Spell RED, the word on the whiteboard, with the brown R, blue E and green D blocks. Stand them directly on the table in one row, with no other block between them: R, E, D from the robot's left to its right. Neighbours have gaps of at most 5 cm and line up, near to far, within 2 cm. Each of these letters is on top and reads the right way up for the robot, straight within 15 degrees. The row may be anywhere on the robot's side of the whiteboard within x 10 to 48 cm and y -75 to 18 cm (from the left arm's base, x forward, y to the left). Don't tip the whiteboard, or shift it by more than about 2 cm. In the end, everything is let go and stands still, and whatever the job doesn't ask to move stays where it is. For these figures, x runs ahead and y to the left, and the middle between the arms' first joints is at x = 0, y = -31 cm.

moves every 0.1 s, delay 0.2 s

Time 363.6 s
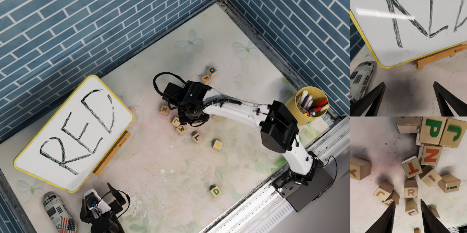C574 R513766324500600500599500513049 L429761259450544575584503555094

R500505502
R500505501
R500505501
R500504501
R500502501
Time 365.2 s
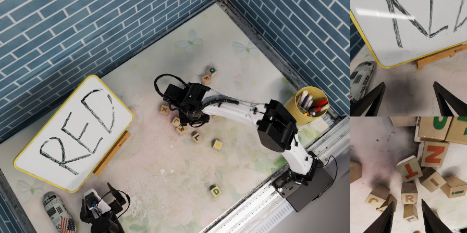C574 R515771323503600498599498512052 L429761259450544575584503555094

R493506502503502504500
R493501502502502504491
R495499502502502503491
R497498501501502502460
R498498500501502501460
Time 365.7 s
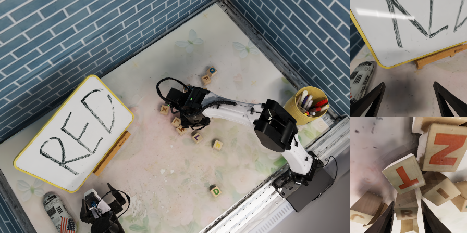C574 R515776323501600498599499511048 L429761259450544575584503555094

R499497500501502501471
R499497499501501501471
R499497500501501500471
R500488500
R500479500
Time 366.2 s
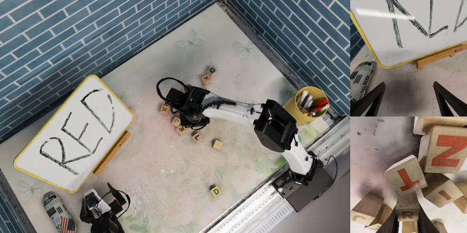C574 R515776323501600499599499511029 L429761259450544575584503555094

R500463500
R498448501
R498454501
R501466499
R505479497
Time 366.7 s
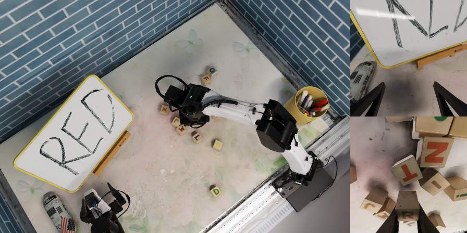C574 R514770323501600499600499509029 L429761259450544575584503555094

R504485498
R501485499
R499486500
R498488501502499502490
R498492502
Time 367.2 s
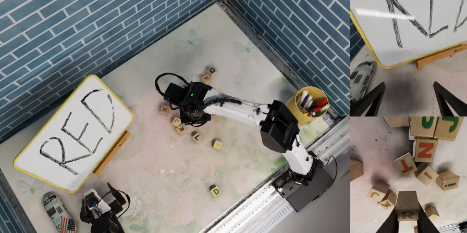C574 R515766323502600498600498509029 L429761259450544575584503555094

R499498502
R500502501
R501503501
R500503500
R500503500
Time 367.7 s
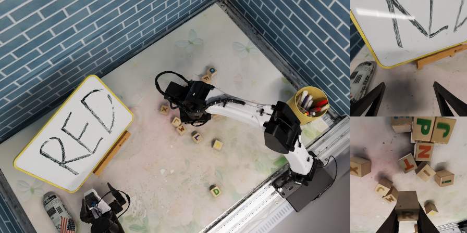C574 R514763323500600500600500510029 L429761259450544575584503555094

R500503500
R500503500
R500503500
R500503500
R500503500
R500502500
R500502500
R500502500
R500502500
R500502500
R501502500
R501502500
R501492494
R501482489500498500490
R501477467500494500490
R500472447500491500490
R501473426500487501490
R503479416500486501490
R505488413500487500490
R503493416500488501490
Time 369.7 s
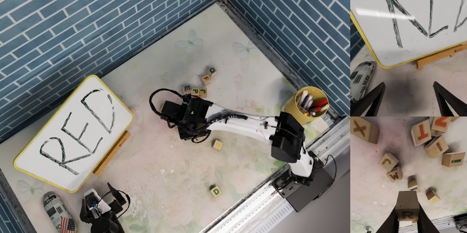C574 R513758305501600500597499524029 L429761259450544575584503555094

R500495418500489502490
R499494418500489503490
R498492418500490503490
R499492417499490503490
R497502427499492502490
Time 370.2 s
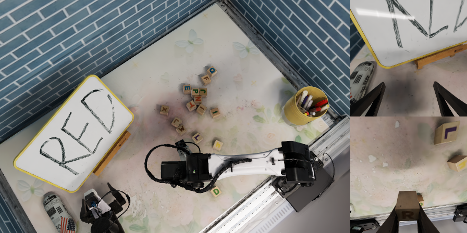C574 R514757268503600500588497548029 L429761259450544575584503555094

R496514436499493501490
R497533459
R497544476500500499490
R496544490
R496542497499503501490
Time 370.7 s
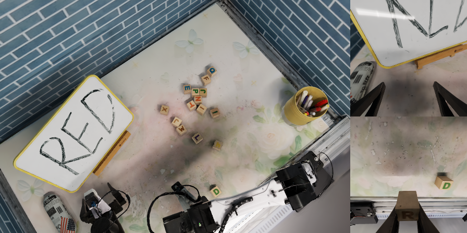C574 R515761240501600500578499563029 L429761259450544575584503555094

R494533498499503501490
R493524499499503502490
R493516499499503501490
R496512500499503500490
R499509500500503499490
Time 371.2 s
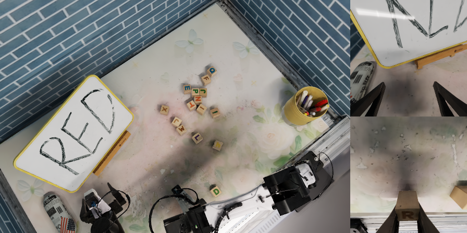C574 R514774239500600501578499562029 L429761259450544575584503555094

R500508501500503499490
R501507501500503499521
R502507502500503498521
R502506502500503498519
R502505501
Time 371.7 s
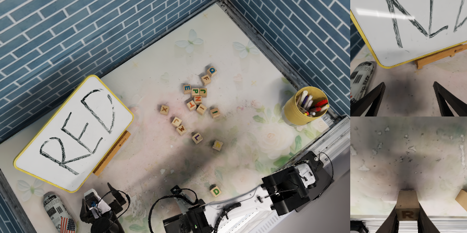C574 R513775238499600500579501562038 L429761259450544575584503555094

R502504500
R502502500
hold
hold
hold
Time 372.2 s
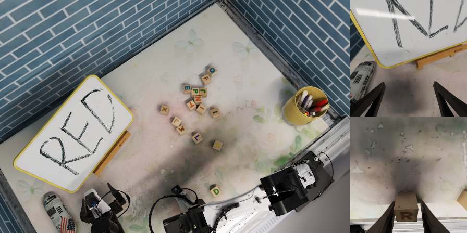C574 R514776238500600500580500560048 L429761259450544575584503555094

hold
R498490499
R496480498
R497460499
R498444499
R503438503
R506434506500498500500
R506446522500494502505
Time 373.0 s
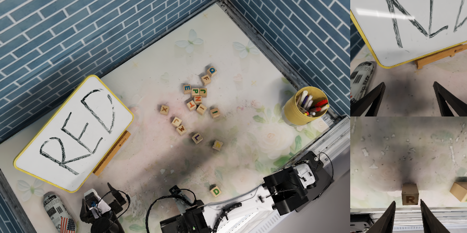C574 R512768238501600500580499560048 L429761259450544575584503555094

R504460537499491504505
R502474561500484505500
R499483575500478507500
R494487582500473509500
R488486582500469512500
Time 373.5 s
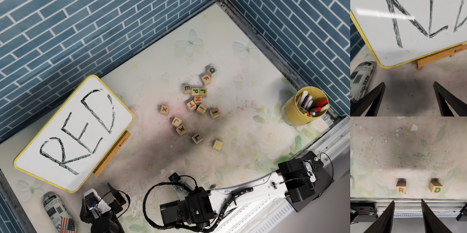C574 R513756251501600500577500564051 L429761259450544575584503555094

R484485580500467514500
R484485578501465515500
R484485578502464515500
R485485578503464515500
R483485579504464515500
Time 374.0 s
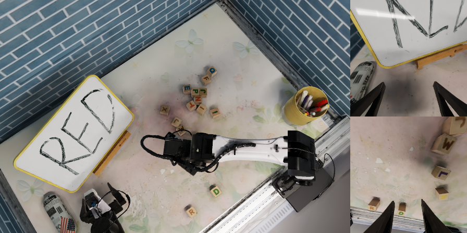C574 R512757287494600499558504581051 L429761259450544575584503555094

R479486580504464515500
R479490581505464514500
R481493580505464513500
R483494578506465513500
R484493576506465513500
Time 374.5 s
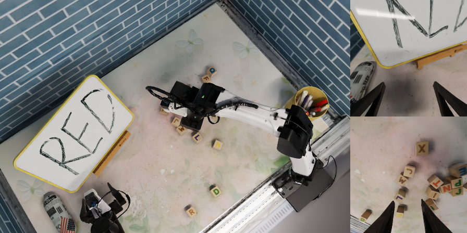C574 R509755323482598498528507596051 L429761259450544575584503555094

R487505563505469510500
R490515550504472508500
R494525525502478505500
R494528508500484504500
R491518499500488505500
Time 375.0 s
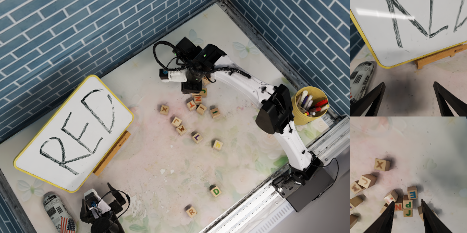C574 R507759355473596498499502600051 L429761259450544575584503555094

R489511499501492506500
R489505501501495506500
R490502500501496505500
R491497500501497505500
R492497499501497505500
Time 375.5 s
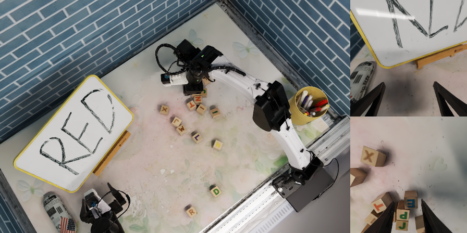C574 R507767355474596494490503599051 L429761259450544575584503555094

R493496499500497504500
R492494499500497504500
R492492500501497504500
R493492501501498504500
R495494501
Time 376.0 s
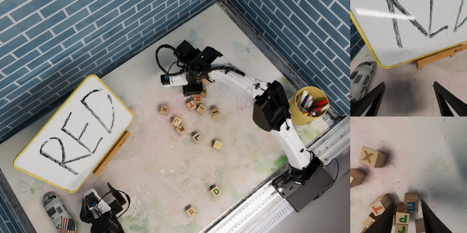C574 R507768355472596494488503599051 L429761259450544575584503555094

R497495501
R498496501
R499496501
R499496501
R499497500
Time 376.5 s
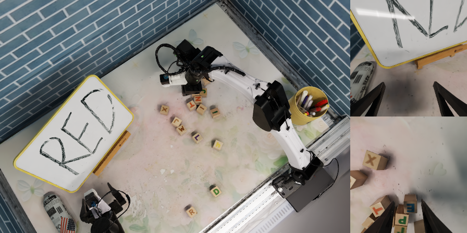C574 R505768355470595493486503599051 L429761259450544575584503555094

R500498500
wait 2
R506499501
R510499502
R512505503
R510508502
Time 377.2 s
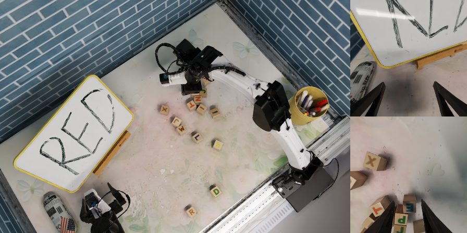C574 R505767355469595494486502599051 L429761259450544575584503555094

R508513504
R505517505
R503514504
R501509505
R501504505502501502492
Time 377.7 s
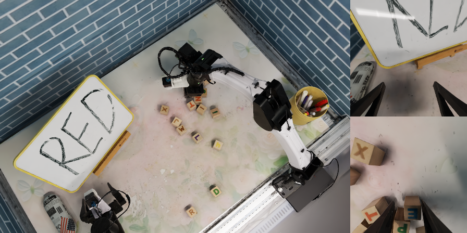C574 R508774354471595492486504599051 L429761259450544575584503555094

R502503504501501501492
R504502502500501500460
R504500502500501500460
R504500502500501500471
R505500502500501500472
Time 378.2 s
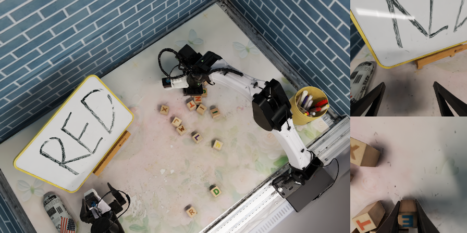C574 R507776355470595494486502599029 L429761259450544575584503555094

R505500501500501500472
R504500501500501499472
R503496502
R501490502
R499481502
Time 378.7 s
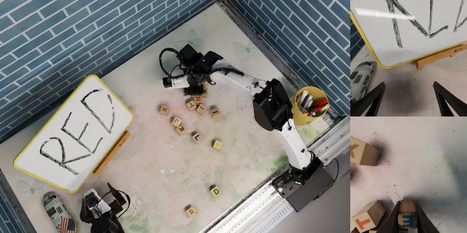C574 R507776355469595494486502599029 L429761259450544575584503555094

R498474503
R500469501
R503467498
R504476497
R504483497
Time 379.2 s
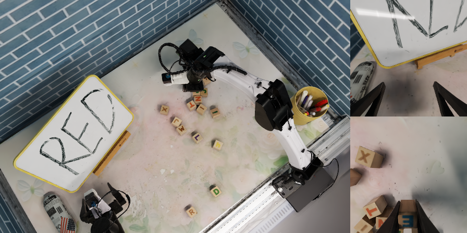C574 R506768357468595495486501599029 L429761259450544575584503555094

R503490498
R502492499
R500491501
R500491501
R499491502
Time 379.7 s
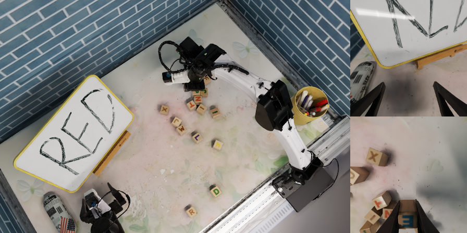C574 R508765355470595493486503599029 L429761259450544575584503555094

R499494501
R499496501
hold
hold
hold
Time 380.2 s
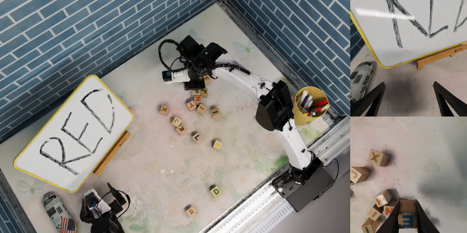C574 R508763356469595495487501599029 L429761259450544575584503555094

hold
R500491499
R500481499
R502469487500493501490
R505464473499487500490
R511476447498474498490
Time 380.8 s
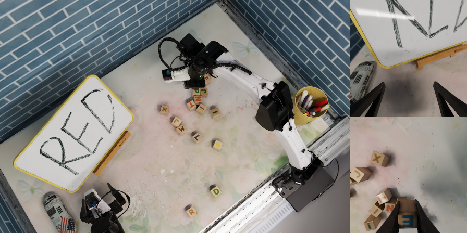C574 R507759357469595496487500599029 L429761259450544575584503555094

R511486426497463498490
R513498410497455498490
R513506405496451499490
R513510408496450500490
R512509411496450501490
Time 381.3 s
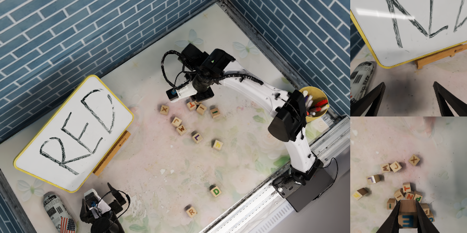C574 R512748335474596487454500589029 L429761259450544575584503555094

R512508412497450502490
R513507411496450501490
R516507410496450501490
R517507411496451499490
R522509411496451497490
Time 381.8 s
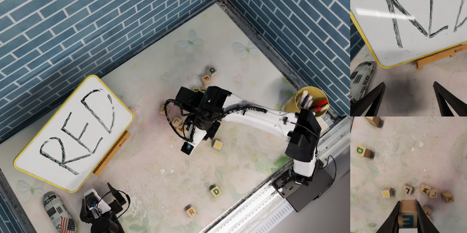C574 R516748300487596475410499544029 L429761259450544575584503555094

R523508412496452496490
R526514414496452495490
R528518416497453494490
R527532429498460494490
R525545442499466493490
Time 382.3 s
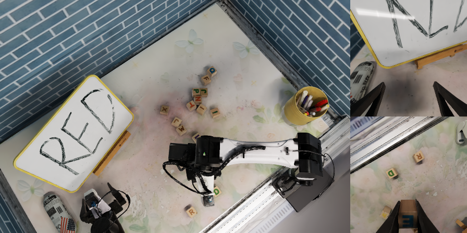C574 R519748264503596471402497481029 L429761259450544575584503555094

R518557466499478492490
R510563483500487493490
R506561495500494494490
R505556498500497495490
R504545499500498496490
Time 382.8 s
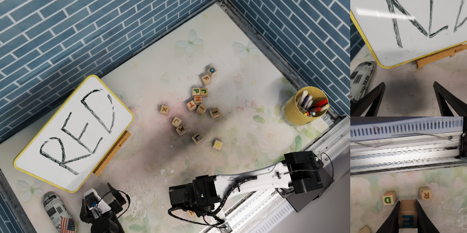C574 R525760245515595474415499447029 L429761259450544575584503555094

R505537500500498496490
R507530500500498495490
R509526500500499494490
R511524501500499493490
R513523501500499492490
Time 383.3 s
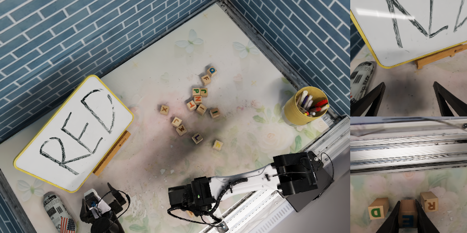C574 R523769245512596474416496446029 L429761259450544575584503555094

R514522501500499491522
R515522501500499491522
R515521501500499491519
R514518500500499492500
R509510499500499495500
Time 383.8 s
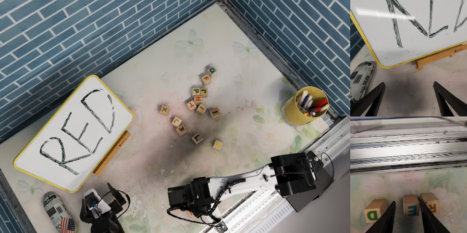C574 R524773245515595474416498446048 L429761259450544575584503555094

R504502499
R502499499
R502499499
R502499499
R502499499
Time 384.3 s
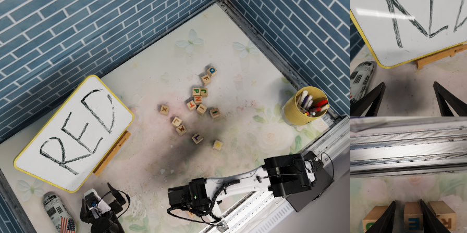C574 R526775245519595474416502445048 L429761259450544575584503555094

hold
hold
hold
hold
hold
R498491500
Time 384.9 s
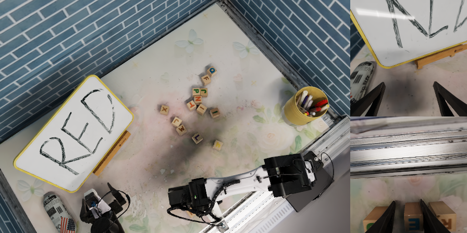C574 R526775245519595474416502445048 L429761259450544575584503555094

R495483499
R495466499
R494451499
R505446502
R516443505
R533457511
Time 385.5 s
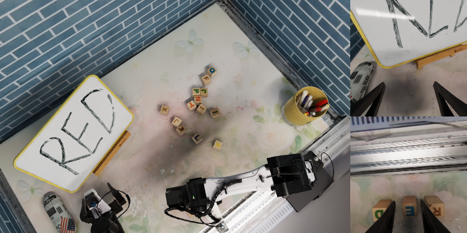C574 R525768245521594474416504445048 L429761259450544575584503555094

R544472515
R547487516
R539494515
R519496510500500504500
R507497506500499504500
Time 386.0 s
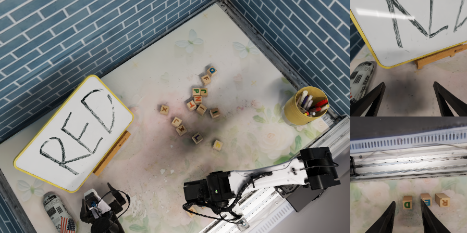C574 R541756249522594474416505445048 L429761259450544575584503555094

R497496503500499505500
R494497501500500505500
R494497501500500505500
R494497501500500505500
R494497501500500505500
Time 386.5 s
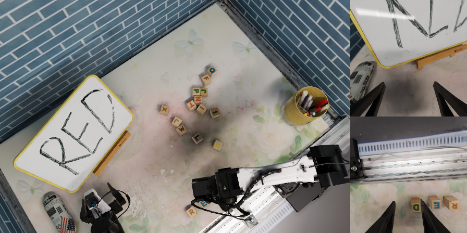C574 R545756251523594474417506445048 L429761259450544575584503555094

R494497501500500505500
R496497502500500504500
R497499502
hold
hold
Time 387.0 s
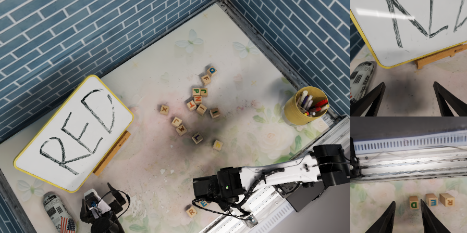C574 R544755251519594473416502445048 L429761259450544575584503555094

hold
hold
hold
hold
hold
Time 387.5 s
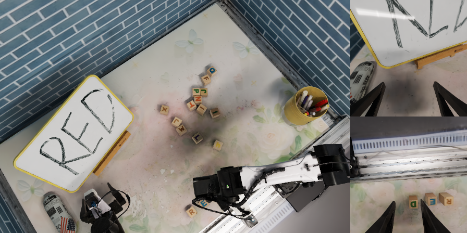C574 R544755251518595473416501445048 L429761259450544575584503555094

hold
hold
hold
hold
hold
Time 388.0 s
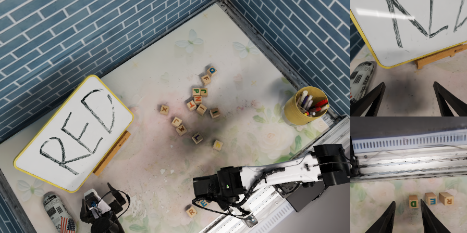C574 R544755251518595474416501445048 L429761259450544575584503555094

hold
hold
hold
hold
hold
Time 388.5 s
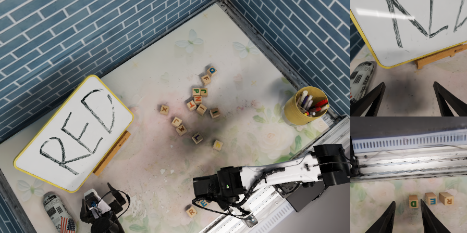C574 R544755251518595474416501445048 L429761259450544575584503555094

done
